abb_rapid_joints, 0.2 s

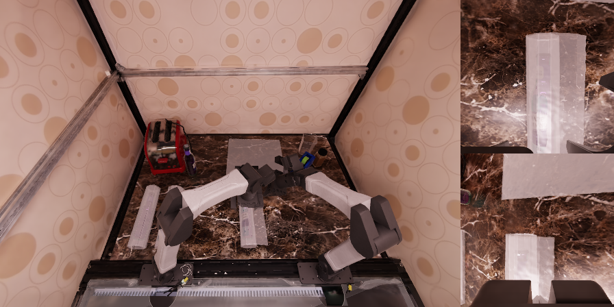R joints 21 90 59 -28 -23 32, 288 -100 93, 30 53 -79, 2 -83 -55, 0. L joints -56 111 99 -71 -12 -56, 209 -4 120, 25 2 -97, 1 -100 -2, 74. Camera -125 62 876, 64 -1 -77, -1 -100 0
T_ROB_R: MoveAbsJ [21.1,90.2,59.1,-28.2,-23.0,31.6], vmax, fine, tool0;
T_ROB_R: g_MoveTo 0.0;
T_ROB_L: MoveAbsJ [-56.1,111.2,99.3,-71.0,-12.5,-55.6], vmax, fine, tool0;
T_ROB_L: g_MoveTo 73.6;

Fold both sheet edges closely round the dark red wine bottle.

T_ROB_R: MoveAbsJ [21.5,93.9,52.9,-18.9,-28.0,34.7], vmax, fine, tool0;
